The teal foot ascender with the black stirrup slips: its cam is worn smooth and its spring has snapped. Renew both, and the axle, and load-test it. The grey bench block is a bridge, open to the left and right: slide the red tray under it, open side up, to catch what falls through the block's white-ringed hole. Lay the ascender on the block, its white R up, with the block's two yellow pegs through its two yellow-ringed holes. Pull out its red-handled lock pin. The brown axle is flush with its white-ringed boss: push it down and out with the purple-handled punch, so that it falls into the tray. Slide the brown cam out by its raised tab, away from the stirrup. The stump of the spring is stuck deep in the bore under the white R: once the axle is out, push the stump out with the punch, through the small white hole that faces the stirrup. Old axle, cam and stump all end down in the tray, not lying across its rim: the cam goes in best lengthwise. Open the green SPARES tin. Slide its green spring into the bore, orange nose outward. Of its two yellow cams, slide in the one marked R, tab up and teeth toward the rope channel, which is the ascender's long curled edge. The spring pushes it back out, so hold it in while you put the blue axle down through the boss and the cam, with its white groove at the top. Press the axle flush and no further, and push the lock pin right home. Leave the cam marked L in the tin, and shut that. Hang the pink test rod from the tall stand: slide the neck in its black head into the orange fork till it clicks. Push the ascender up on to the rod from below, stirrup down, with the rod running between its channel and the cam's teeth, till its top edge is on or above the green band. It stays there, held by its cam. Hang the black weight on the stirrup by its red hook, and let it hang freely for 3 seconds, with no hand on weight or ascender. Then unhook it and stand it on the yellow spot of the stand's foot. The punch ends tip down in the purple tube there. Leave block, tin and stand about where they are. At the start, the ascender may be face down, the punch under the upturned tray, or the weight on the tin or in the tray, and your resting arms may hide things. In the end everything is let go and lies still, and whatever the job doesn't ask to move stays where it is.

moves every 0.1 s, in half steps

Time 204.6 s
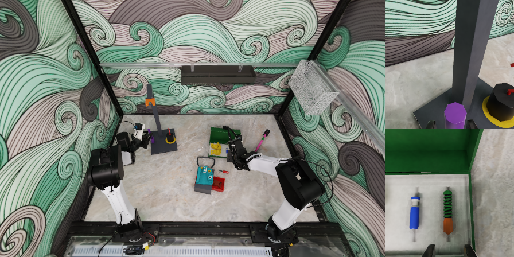C551 R562715375510578562599499485027 L437697403546524585588498453029

R500498503
R498498501
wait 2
R500502506 L492496485
R501508510 L483492472
R502514517 L476484449
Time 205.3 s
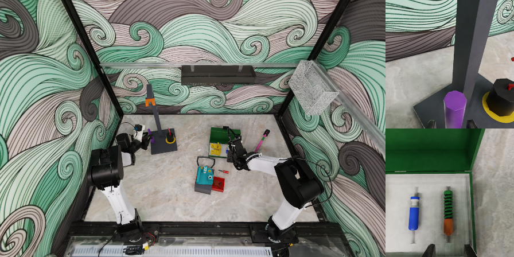C551 R562716375510578562599499485027 L436699401545526585589497454029

R501516523503498500500 L466466434503504503500
R501512528 L480452435505516509500
R498510531505498503500 L500456442502528511500
R497506530505498503500 L525476449496542514500
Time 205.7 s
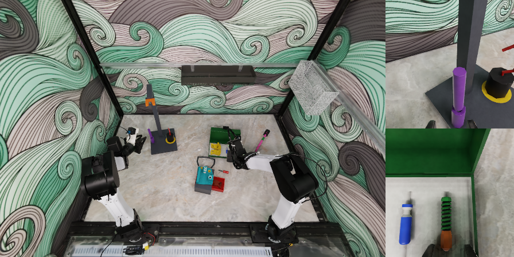C551 R562720378510578562599499485027 L431694393547526585587502451029

R497508524 L540492452489550515500
R498508513 L544490456488554516500
R500506506 L545484458489554518500
R502506499 L547482451488556516500
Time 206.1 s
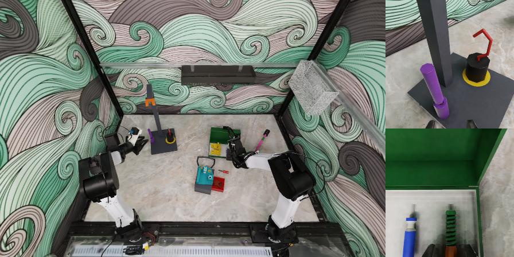C551 R562720381509576564599500486027 L435694390560536571574508433029

R503506497 L552486444486556515500
R503506497 L554490440485558513500
R503506497 L554498434481556511500
R502506496 L555506433477556510500
